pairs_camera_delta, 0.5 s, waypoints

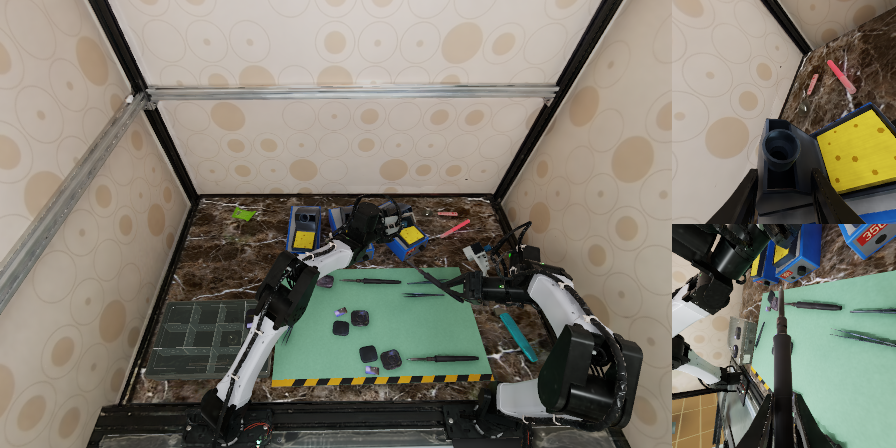R 283 161 822, -83 7 55, 53 37 76, 14. L 188 -18 1017, 69 -33 64, 33 94 12, 40. Camera 898, 1 -63 -77

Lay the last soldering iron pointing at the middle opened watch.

R: position x=-14 y=+78 z=+25 rotation rx=+35.9 ry=-7.1 rz=-31.0 grip=-14 | L: position x=+0 y=-17 z=-23 rotation rx=+1.7 ry=+1.1 rz=-0.5 grip=-1
